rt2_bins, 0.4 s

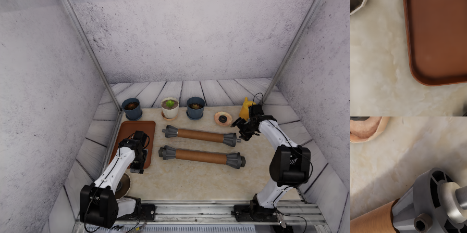R 415 -283 136, 39 27 -88, -64 -60 -47, 75. L 217 284 115, 9 7 -99, 99 -10 9, 75. Camera -123 50 924, 65 5 -76, 1 -100 -5

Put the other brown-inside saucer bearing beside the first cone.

0 157 137 121 97 122 151 37 114 144 124 164 132 134 39
